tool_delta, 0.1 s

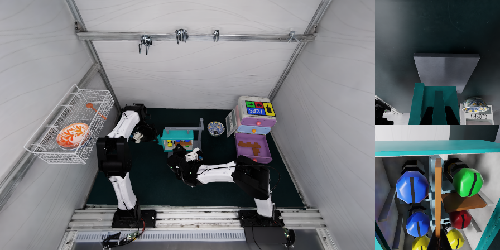R -38 707 444, -13 22 97, 1 98 -22, 3. L -167 721 488, 42 91 -1, -1 2 100, 10. Camera 865, 1 76 64, 100 -1 0

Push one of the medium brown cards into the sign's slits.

R506497505501501501497 L500500500500500500490
